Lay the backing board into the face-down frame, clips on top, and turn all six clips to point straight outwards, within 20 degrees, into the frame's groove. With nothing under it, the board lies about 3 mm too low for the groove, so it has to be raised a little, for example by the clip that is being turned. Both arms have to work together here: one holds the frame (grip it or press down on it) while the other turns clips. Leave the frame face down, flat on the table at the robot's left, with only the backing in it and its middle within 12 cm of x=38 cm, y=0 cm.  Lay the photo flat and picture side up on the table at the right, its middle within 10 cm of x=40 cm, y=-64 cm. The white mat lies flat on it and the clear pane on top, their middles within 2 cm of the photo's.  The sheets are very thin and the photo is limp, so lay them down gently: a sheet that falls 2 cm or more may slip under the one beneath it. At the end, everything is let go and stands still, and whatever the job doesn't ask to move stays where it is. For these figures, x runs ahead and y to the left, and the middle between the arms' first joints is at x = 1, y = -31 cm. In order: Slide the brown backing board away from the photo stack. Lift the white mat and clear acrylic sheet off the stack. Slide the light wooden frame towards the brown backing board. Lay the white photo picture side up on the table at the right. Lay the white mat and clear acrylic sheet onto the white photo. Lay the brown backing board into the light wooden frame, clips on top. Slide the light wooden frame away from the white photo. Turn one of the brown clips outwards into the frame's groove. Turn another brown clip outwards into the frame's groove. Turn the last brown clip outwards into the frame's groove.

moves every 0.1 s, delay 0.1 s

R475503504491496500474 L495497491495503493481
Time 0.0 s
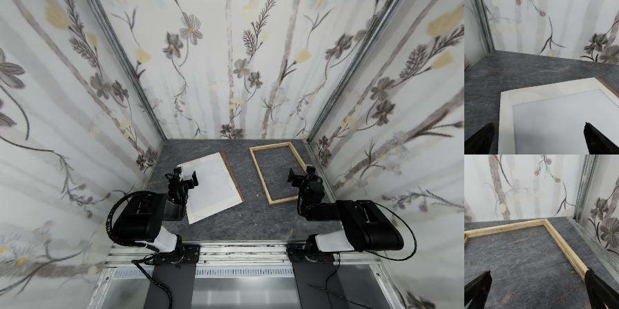C551 R599667358513515598599499487095 L436676358491524597599492511096

R450505508482491499474 L491495481489506485481
R430504511475488499461 L488490474486509479473
R428506511471488499473 L494495470482512475482
R434522506466490498465 L501510469477516472476
R438533501462491496478 L504514469475517470485
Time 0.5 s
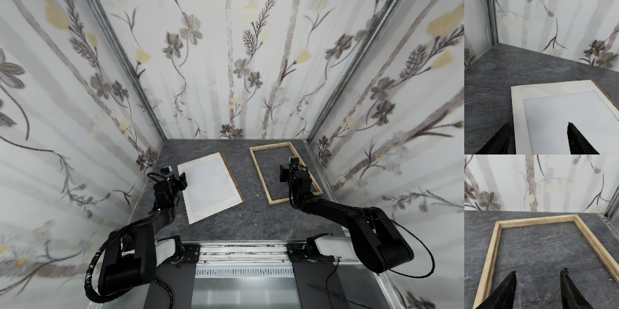C551 R575663364497531595600498504038 L428670351498533595597476510056

R439539499462491495477 L506515467476518469483
R439539498463491495487 L508513466478518469491
R440537497465490496490 L509514465481519469491
R440535496467490497500 L509515465482519470495
R441535495468489498495 L509518465483519469500
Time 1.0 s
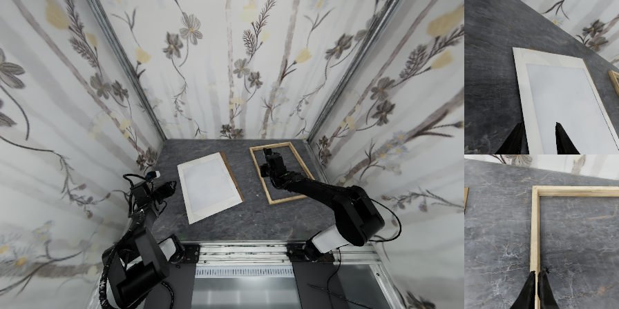C551 R548673369487566574598497519003 L422675340522554582584447512034

R440536493469489498500 L509517465485519470500
R441536492469489498500 L509515464487518470500
R441536491469488498500 L509514463488517470500
R441535490469488498500 L514503473493514477500
R442534488468488498500 L517493483499510484500
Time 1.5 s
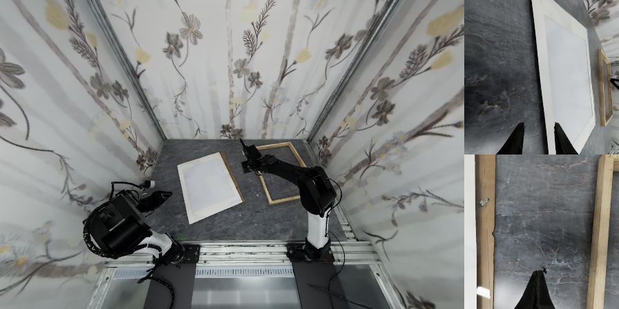C551 R522684374480586546594504533000 L417687328551559562565426518033

R464526483475491498500 L519484491503506490500
R486517477481495497500 L514483496504503492500
R504509473486498497500 L510485499503502493500
R503502483492499498500 L509486501503501493500
R500500489495499500500 L507487501503500494500
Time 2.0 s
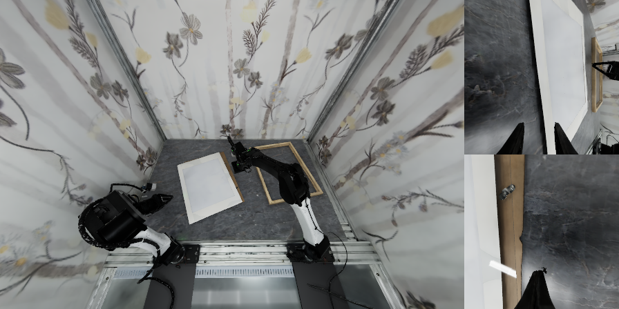C551 R510692373478594526591510539000 L420687325559556558561422514033

R499499491496499500500 L505491501502499495500
R498498493497499500500 L503494500501499497500
R498497496 L502497500
R498498498
R498500498
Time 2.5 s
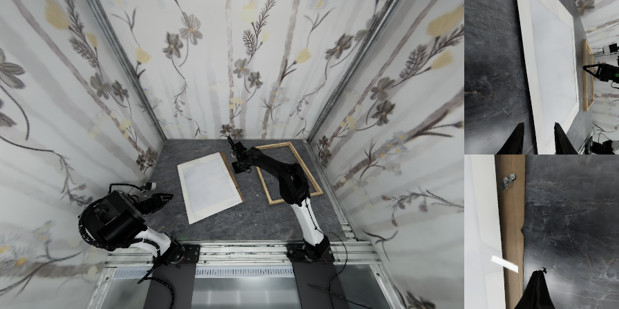C551 R510692371479595522591511539000 L421684325562552559557419512032

hold
hold
hold
hold
hold
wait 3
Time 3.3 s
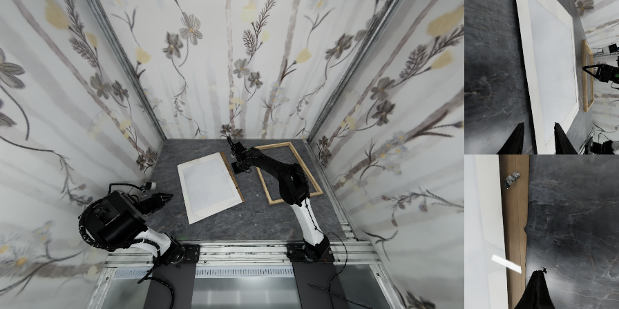C551 R510692370478595522591512540000 L421684325562552559557419512032

hold
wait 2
R499503501
R496504502500501501500
R495506502
R494508502
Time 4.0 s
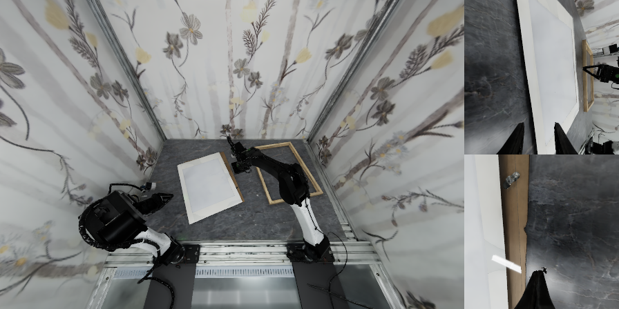C551 R510692370478595522591512539000 L421684325561552559557419512032

R493511502
R493510502
R494510502
R495510502
R496510503
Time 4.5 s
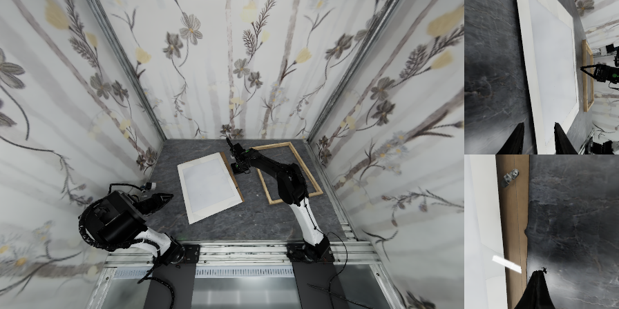C551 R509694370478595522591512539000 L421684325561552559557419512032

R497513502
R498516500
R499519499
R500521497
R500522497
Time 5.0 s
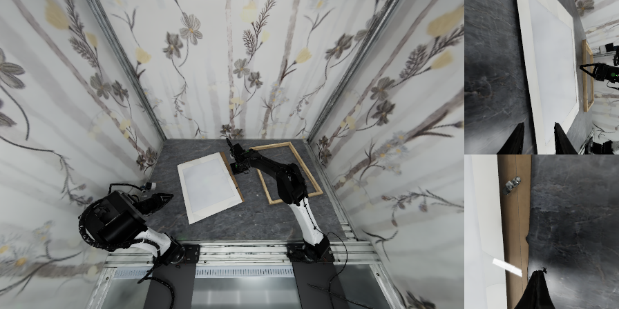C551 R508696372477594523591513539000 L421684325561552559557419512032

R500521497
R500520497
R500520497
R500521497
R500521497
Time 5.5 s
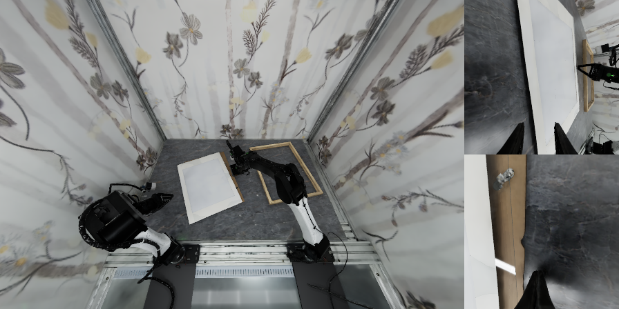C551 R508699372477594523591513539000 L421684325561552559557419512032

R501522496
R502525495
R500500500500500500500
R500500500
hold
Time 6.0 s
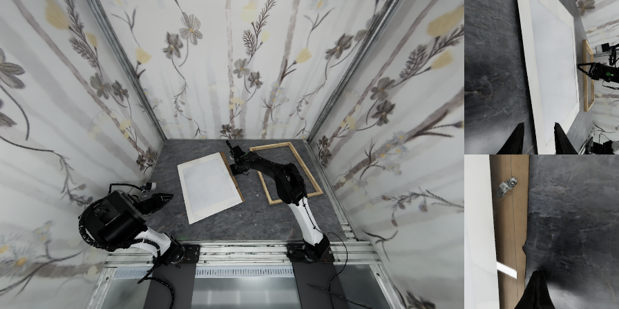C551 R507699373475594525591513539000 L421684325561552559557419512032

hold
hold
hold
hold
R500502500
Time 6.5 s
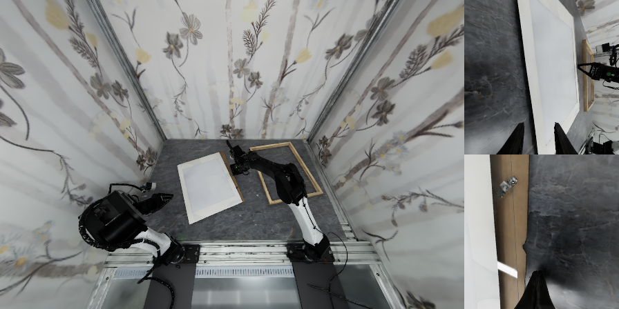C551 R507699373476594525591513539000 L421684325561552559557419512032

R500503499
R501503499
R500498500
R500494500
R500494500
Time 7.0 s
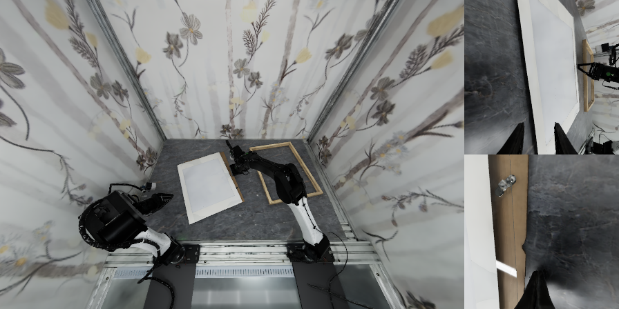C551 R507699373476594524591513539000 L421684325561552559557419512032

R500496500
R494497497
R488497495
R483497494
R481499492
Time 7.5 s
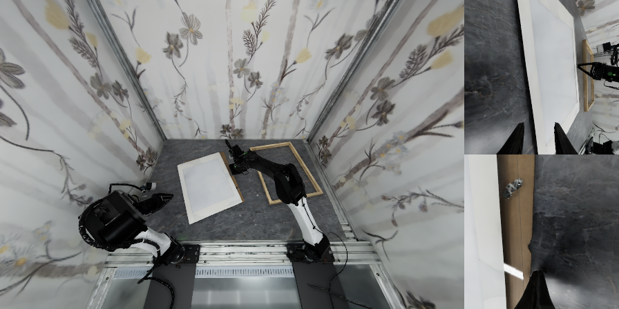C551 R505698372476594524591513539000 L421684325561552559557419512032

R483501492
R484501492
R490500495
R491499495
R491499496
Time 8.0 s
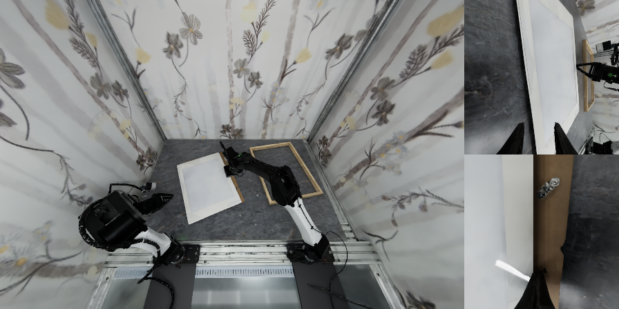C551 R498698369476594524591513540000 L421684325561552559557419512032

R490499496
R491500496
R492500496
R492500496
R491500497
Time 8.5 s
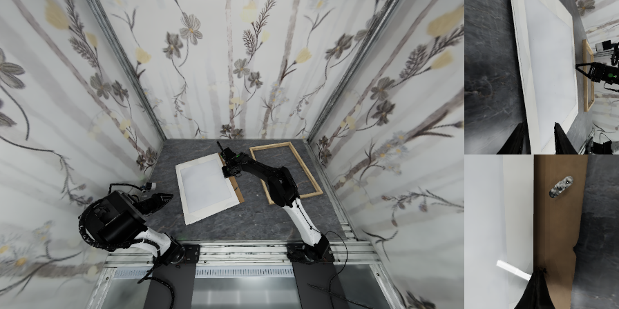C551 R495698368476594524591513539000 L421684325561552559557419512032

R490499496
R492499496
R495499497
R497499499
hold
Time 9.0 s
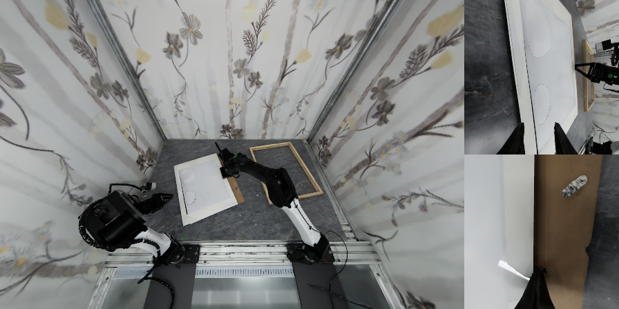C551 R493698367476594524591513539000 L421684325561552559557419512032

hold
hold
hold
hold
hold
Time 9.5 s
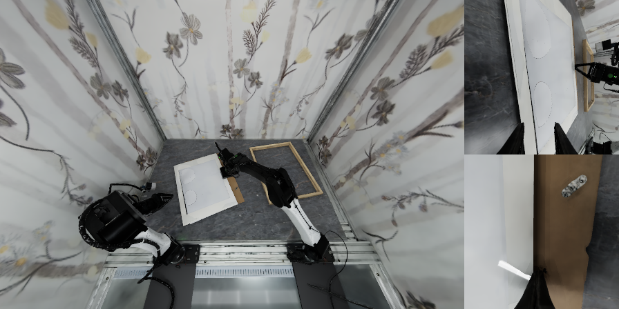C551 R493698367477594524591513539000 L421684325561552559557419512032

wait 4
R506493499499503500516
R513485499498505500516
R520485488491517496513
R525484476484529493500
R529483467480539491500
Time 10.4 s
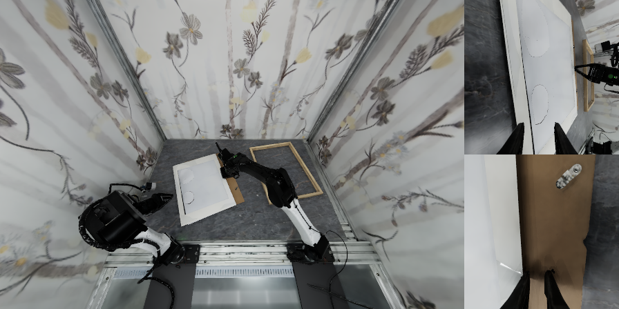C551 R494697365480595522594513531016 L421684325561552559557419512032

R531490460477544490500
R536504449476547488500
R539511444476550488500
R539510441481553490500
R536498441486555493500
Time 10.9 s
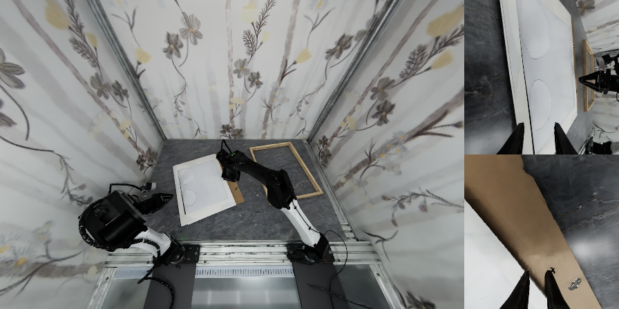C551 R501696352496600506597506477017 L421684325561552559557419512032

R523481461494541497500
R512477481499526500500
R508485494500514500500
R511492495499507499500
R512492495498504498500
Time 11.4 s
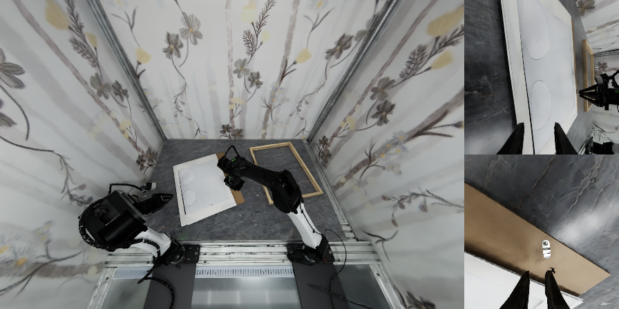C551 R506695341500600500582500442017 L421684325561552559557419512032

R512492495498502498500
R510490496
R508491496
R505494498
R503499499
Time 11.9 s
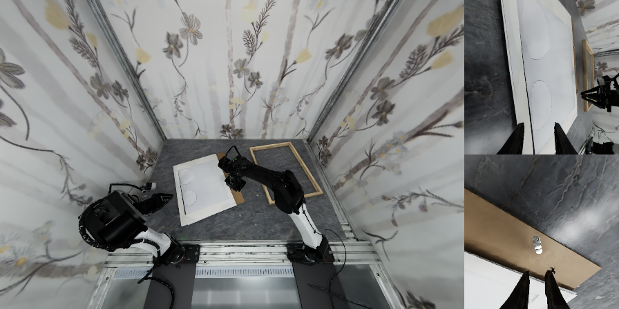C551 R507693339501600499580499440017 L421684325561552559557419512032

R502502500
R501502501
R500502501
R500502501
R499502501
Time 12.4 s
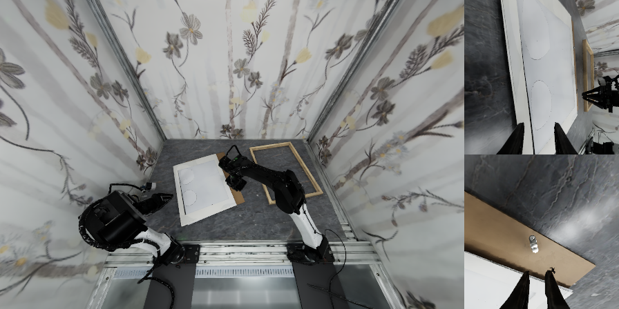C551 R508692339501600498580498440017 L421684325561552559557419512032

R499502501
R499502501
R499502501
R499502501
R499502501
R499502501
R499502501
R499502501
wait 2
R499502500
R500502500
R500502500
R502505504500497500500
R505507509500493500500
R507508513500490500500
R508508514500489500500
R505505510501491500500
R503504507501492501500
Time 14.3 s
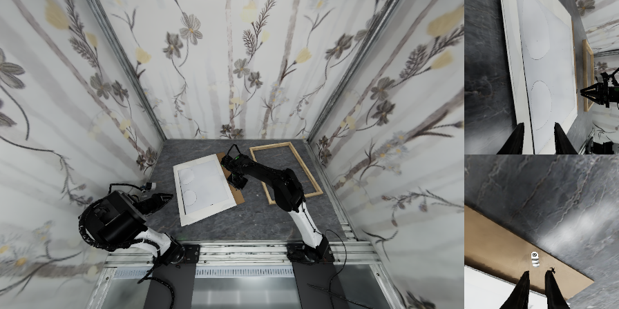C551 R511695343502600498585497447017 L421684325561552559557419512032

R502504505501493501500
R502504504500494500500
R503507502500496500500
R502509500
R501510499
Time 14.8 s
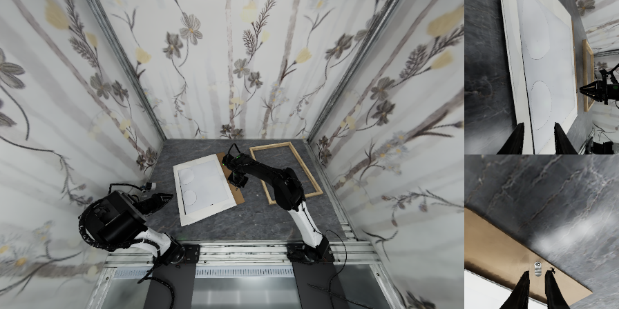C551 R511695345500600499588499453017 L421684325561552559557419512032

R502512497
R503512496
R503510496
R503507496
R503506496
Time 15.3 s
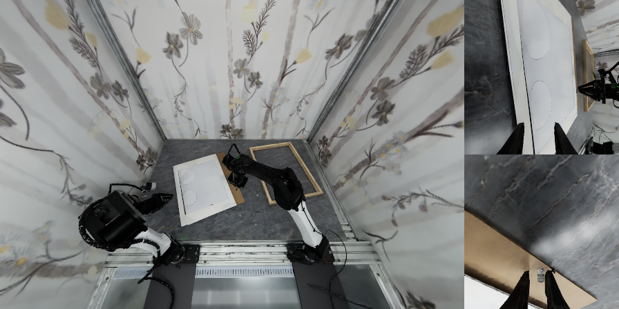C551 R511697346500600500588500453017 L421684325561552559557419512032

R504506496
R503505496
R502503497
hold
hold
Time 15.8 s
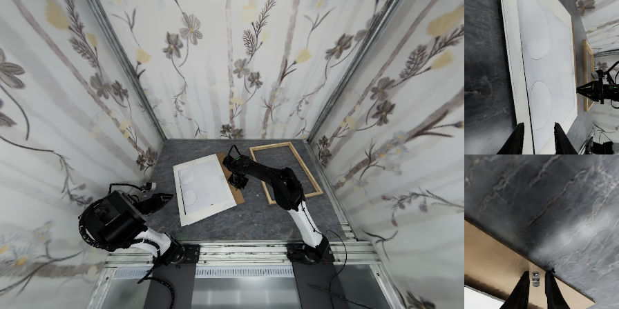C551 R512699345501600499589499454017 L421684325561552559557419512032

hold
hold
hold
R500501500
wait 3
R500506500
R500508500
R500508500
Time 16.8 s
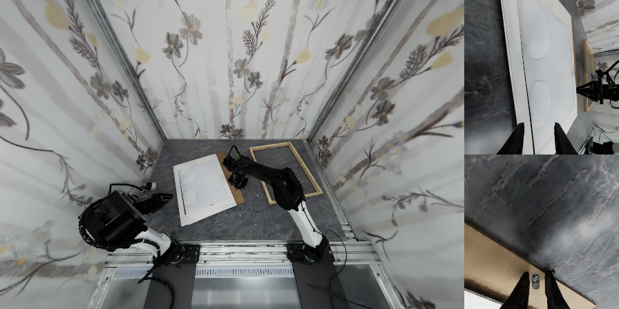C551 R512699345501600499589499454017 L421684325561552559557419512032

R500508500
R501508499499500499483
R501508499499500499483
R502508499499500499493
R502508499499500499493
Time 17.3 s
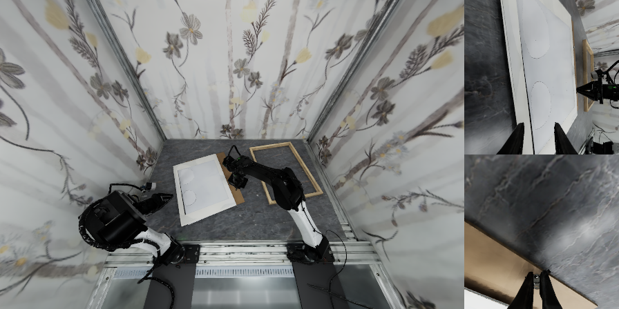C551 R511699345500600499589500454008 L421684325561552559557419512032

R502507499499500499493
R502507498
R502507498
R501507499
R501507499
R500500500500500500493
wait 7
R500499500
R500497500
R500497494500501500493
R499497488500503500493
R498498477500505500493
R498498466499508499493
R496498457499509499493
R495498453498510499493
R495498452498510499493
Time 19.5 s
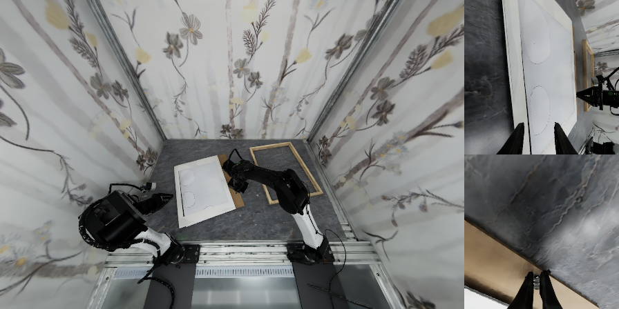C551 R511699338500600502586501448008 L421684325561552559557419512032

R495497455498510499493
R496497465497509500493
R497497470497508500493
R498497473497507500493
R498497472497507500493
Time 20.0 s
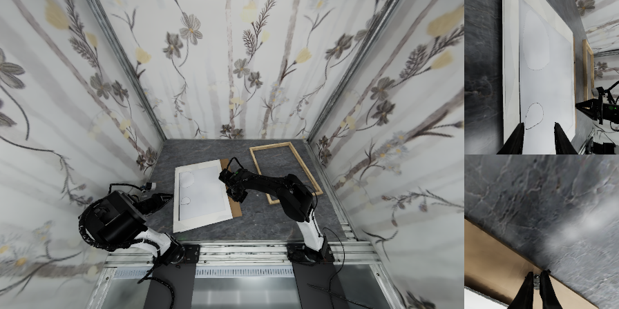C551 R509699327501600503581501441008 L421684325561552559557419512032

R498497473497506500493
R498497475497505500493
R499497477497505500493
R499497478497504500493
R499497478497504500493
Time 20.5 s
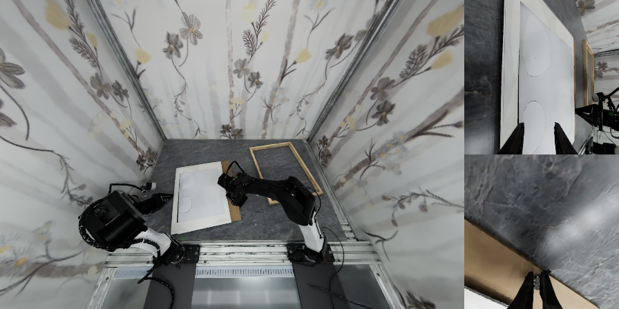C551 R509699322501600504578502437008 L421684325561552559557419512032

R499497478496504500493
R499497480496503500493
R500496483496503500493
R500496485496502500493
R500497485496502500493
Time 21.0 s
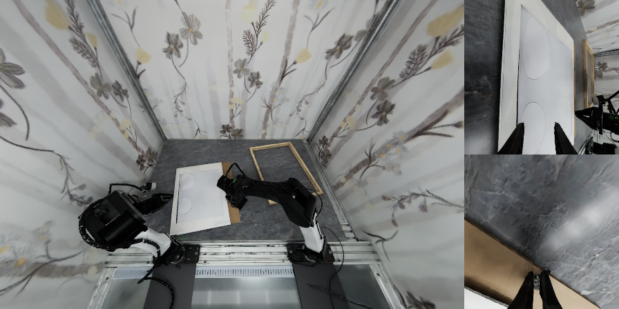C551 R509699319501600504576502435008 L421684325561552559557419512032

R500497486496501500493
R500496486496501500493
R500497487497501500493
R501497488497500500493
R501497490497500500493
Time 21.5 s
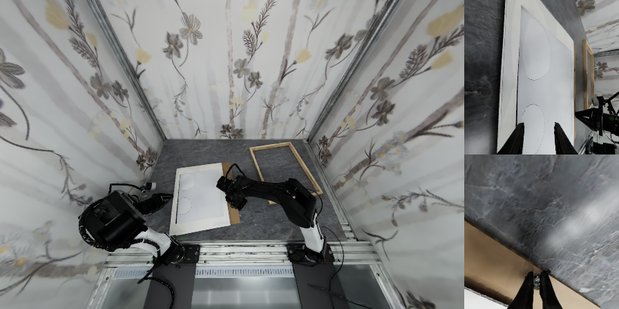C551 R508699318501600503575501434008 L421684325561552559557419512032

R501497493
R501497496
R501497496
R501497496
R501497497
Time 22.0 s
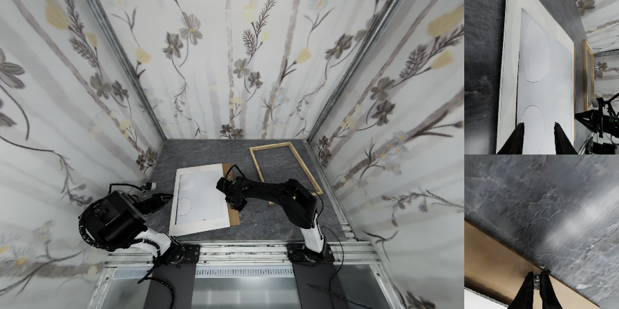C551 R508699317501600502575501434008 L421684325561552559557419512032

R501497498
R501497499
R501497500
R501497500
R501497502
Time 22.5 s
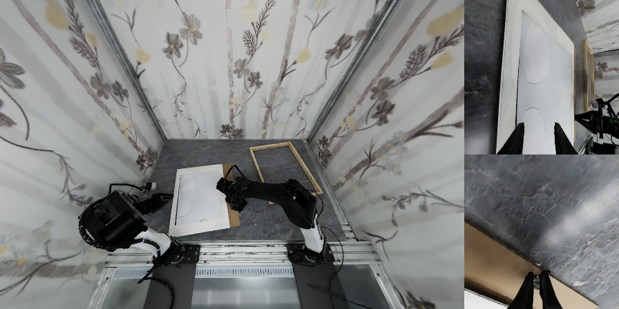C551 R508699315501600500576499435008 L421684325561552559557419512032

R500497502
R500498503
R500498503
R500498504
R500499504
R500499504
R500499504
R500499504502500500514 L488500503504497501500
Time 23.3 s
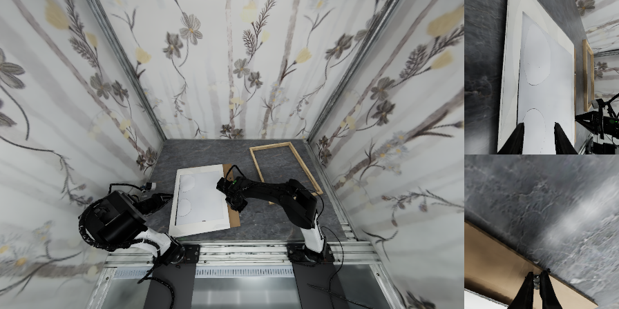C551 R509699315501600499576499435008 L421684325561552559557419512032

R500499504502500500509 L476500506509493501500
R499487504502500500506 L478500506509494501500
R496476507 L484500507507496501500
R491474515503492502494 L493498507506499500500
R486476523503484502494 L495497506505500500500
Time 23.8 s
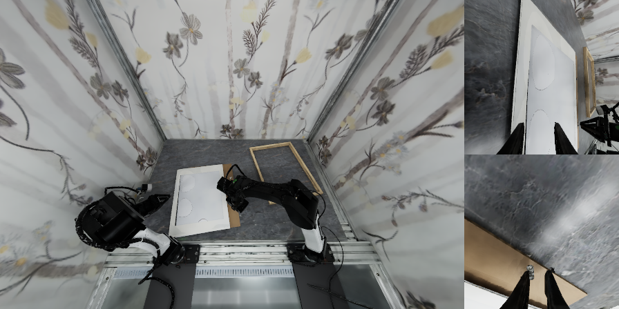C551 R509695314502600497576496435015 L417685325557551564558419512032

R482489532502471501493 L496498506504500500500
R482503540501463499500 L495498505503500500500
R483518542500456497493 L495498505
R485526541500453495500 L496498504
R484523539501450496500 L499499502
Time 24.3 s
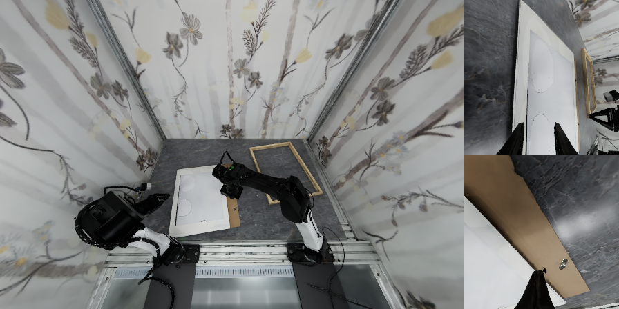C551 R502688326498600500594502465000 L416684326557549566558419510032

R481519540501449498500
R488516528501462499500
R495517516501476498500
R502517505500487496500
R499516505500493498500
